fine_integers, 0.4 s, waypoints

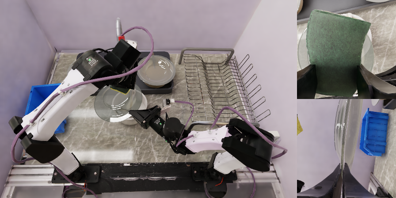R 212 50 207, 72 69 4, 9 -4 -100, 4. L 287 85 323, 68 -6 -73, -18 -98 -9, 53. Camera -121 9 860, 51 -3 -86, -2 -100 2
21186,5009,20740,-14751,5526,-7087,439,28658,8519,32281,-28920,3212,-11434,5260

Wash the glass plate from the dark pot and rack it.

20476,4253,24406,-13014,5275,-6496,0,28572,8874,32423,-28720,2907,-11416,3014
